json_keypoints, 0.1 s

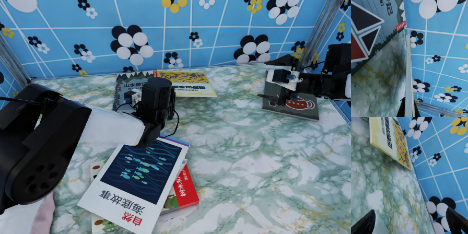R 509 -297 117, 65 68 -34, 64 -25 72, 93. L 532 4 79, 92 -21 -32, 31 -10 95, 6. Camera 21 3 542, 65 -2 -76, -7 -100 -3
{"right": {"points": [431.7, -378.2, 158.2, 472.9, -282.5, 76.0, 545.8, -310.5, 157.9]}, "left": {"points": [421.5, 29.4, 117.8, 536.3, 2.7, 91.6, 528.3, 5.5, 66.8]}}

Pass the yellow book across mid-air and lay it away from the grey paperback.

{"right": {"points": [402.5, -383.8, 149.7, 443.4, -284.2, 72.1, 509.6, -306.3, 161.2]}, "left": {"points": [398.0, 47.3, 152.0, 509.9, 4.8, 139.6, 506.4, 5.9, 119.9]}}
